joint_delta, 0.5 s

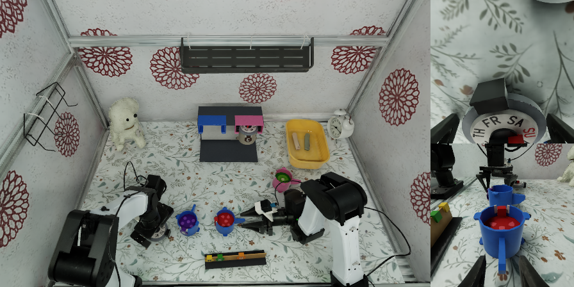R joints 20 125 25 73 -69 -21, 240 -46 41, -1 99 -16, 100 0 -1, 40. L joints -11 89 42 -44 -2 -71, 219 262 16, 0 0 -100, 86 -51 0, 94. Camera -124 62 897, 64 -1 -77, -2 -100 0

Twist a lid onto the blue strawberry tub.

R501500500502500500460 L500500500501500500443
